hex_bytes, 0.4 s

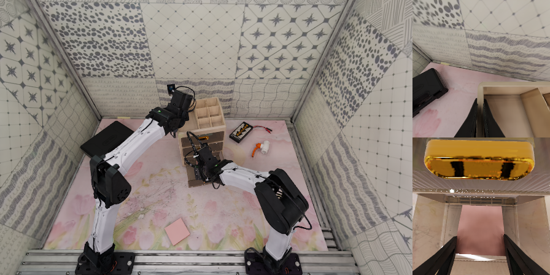R 8 804 476, -12 81 58, 97 -1 22, 74. L -132 600 645, -19 52 83, 98 1 22, 9. Camera 872, 1 77 64, 100 -1 0

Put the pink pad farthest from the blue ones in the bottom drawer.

7F68078417FE7C7803A66800800800800800800F66
